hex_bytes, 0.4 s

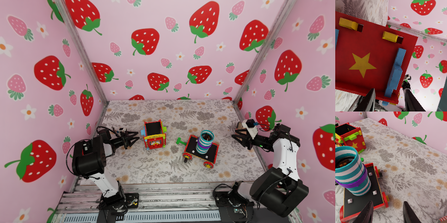R 381 628 403, -65 43 62, 69 -1 72, 41. L -185 745 459, 89 6 45, -7 -96 27, 40. Camera 863, 1 74 67, 100 -1 0

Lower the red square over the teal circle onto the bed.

8008008008008008009348017678087E47F9889950
